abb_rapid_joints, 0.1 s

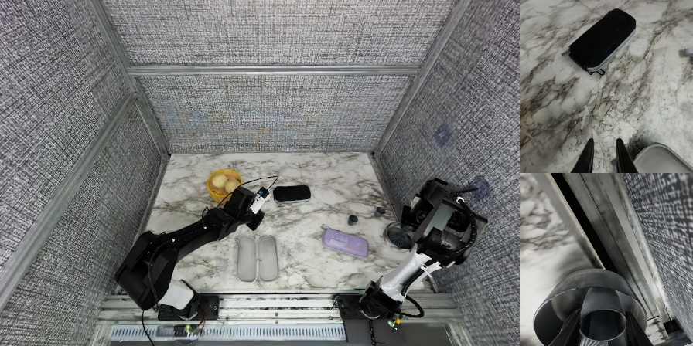R joints -38 109 77 -55 5 -9, 273 -535 64, -1 -10 -100, -49 -87 9, 37. L joints -35 84 47 -8 7 7, 309 62 125, 50 -50 -71, -71 -70 0, 20. Camera -125 60 905, 63 0 -77, 0 -100 -1
T_ROB_R: MoveAbsJ [-38.4,109.2,77.1,-54.8,4.6,-9.1], vmax, fine, tool0;
T_ROB_R: g_MoveTo 36.7;
T_ROB_L: MoveAbsJ [-35.2,84.2,47.1,-8.3,6.9,7.2], vmax, fine, tool0;
T_ROB_L: g_MoveTo 19.7;

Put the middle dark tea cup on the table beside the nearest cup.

T_ROB_R: MoveAbsJ [-37.2,105.8,84.7,-65.9,4.7,-6.9], vmax, fine, tool0;
T_ROB_R: g_MoveTo 33.5;
T_ROB_L: g_MoveTo 19.8;
